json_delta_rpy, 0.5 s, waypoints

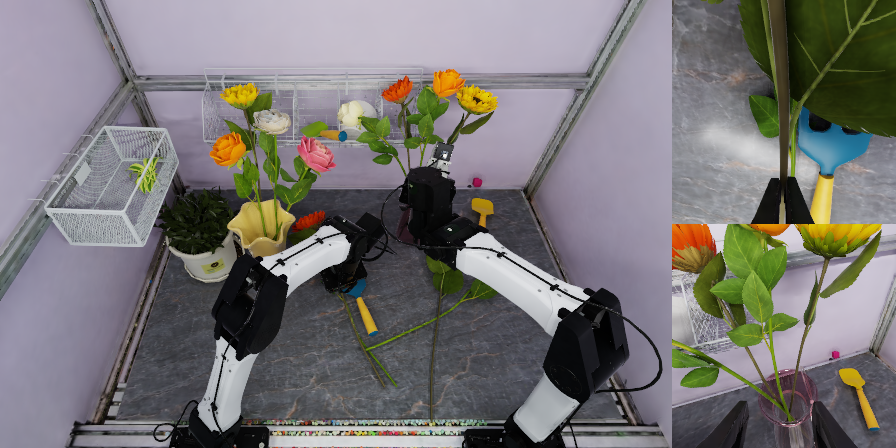R 478 -139 323, 95 -23 -19, -26 -96 -12, 48. L 346 59 72, 18 10 -98, 38 -93 -2, 1. Camera -139 64 889, 64 0 -77, 0 -100 0

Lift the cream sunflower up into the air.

{"right": {"position": {"x": -57.2, "y": -54.1, "z": -79.7}, "rotation": {"roll": 9.0, "pitch": 26.2, "yaw": 6.7}}, "left": {"position": {"x": -93.3, "y": -49.5, "z": 99.7}, "rotation": {"roll": 9.3, "pitch": -15.1, "yaw": -18.6}, "grip": 0.00}}
